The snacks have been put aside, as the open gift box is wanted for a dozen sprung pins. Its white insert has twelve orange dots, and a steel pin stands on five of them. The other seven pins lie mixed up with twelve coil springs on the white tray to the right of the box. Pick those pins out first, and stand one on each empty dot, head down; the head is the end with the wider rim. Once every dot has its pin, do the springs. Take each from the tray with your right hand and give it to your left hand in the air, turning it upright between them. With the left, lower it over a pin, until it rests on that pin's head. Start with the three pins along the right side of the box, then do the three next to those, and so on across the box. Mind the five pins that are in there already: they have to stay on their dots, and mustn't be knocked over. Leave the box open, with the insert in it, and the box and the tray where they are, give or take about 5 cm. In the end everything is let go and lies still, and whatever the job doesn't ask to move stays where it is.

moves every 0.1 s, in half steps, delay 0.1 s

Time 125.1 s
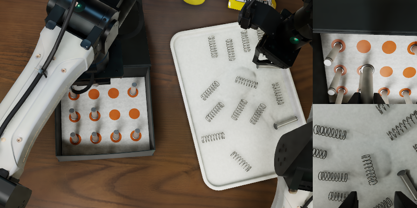C575 R574691327484599499539508592030 L489684309500600502600500508010

R583582524504410463500
R561586504493442474500
R541592488485466483500
R530580484484486492500
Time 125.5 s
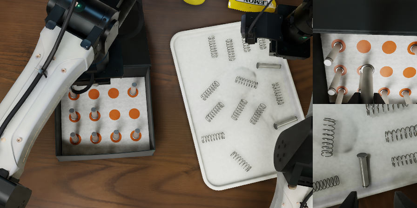C575 R582697332497600504504496600030 L489684309500600502600500508010

R524562483485494494500
R523548485487500495500
R522546487486502497500
R520546486488504497500
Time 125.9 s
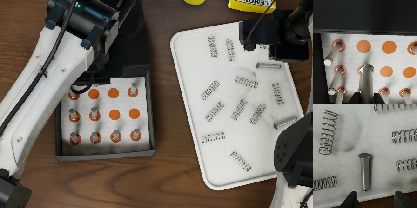C575 R582699331498600503500497600030 L489684309500600502600500508010

R521546491489504496500
R518540488488504497500
R512528492492502499500
R505512498
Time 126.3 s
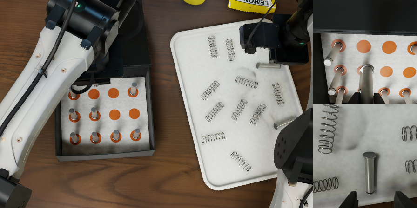C575 R584705330499600498501502600030 L489684309500600502600500508010

hold
hold
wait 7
R501518498 L494518498
R501540496501496498500 L490536498
